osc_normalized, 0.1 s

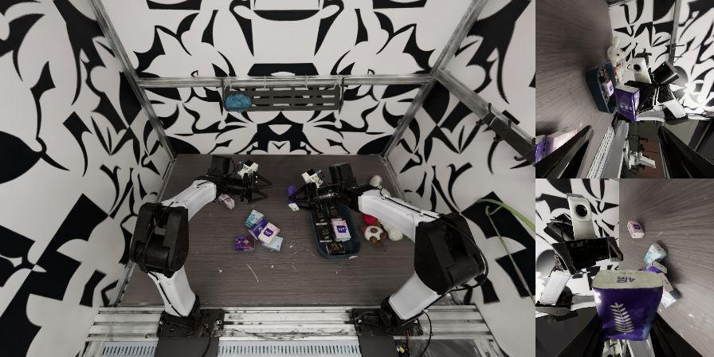R 340 -29 182, 4 93 -37, 5 -37 -93, 43. L 374 68 199, -2 -98 -19, -12 -19 97, 80. Camera -54 65 801, 63 0 -78, 0 -100 0

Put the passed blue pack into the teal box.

[0.016, -0.057, -0.017, -0.113, -0.005, 0.004, 0.27, 0.017, 0.010, -0.028, 0.138, -0.016, -0.033, -0.87]
